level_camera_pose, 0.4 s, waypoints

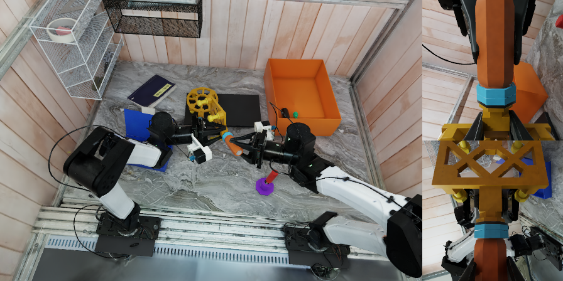R 77 664 392, -94 16 30, 8 96 -25, 29. L 42 681 448, 100 -5 8, 7 97 -25, 22. Camera 894, 1 85 52, 100 -1 0
R519666348406516530508596475029 L511670362600495508507597475022

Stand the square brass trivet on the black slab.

R519665349406515530507597475001 L511670362600494508507597475000
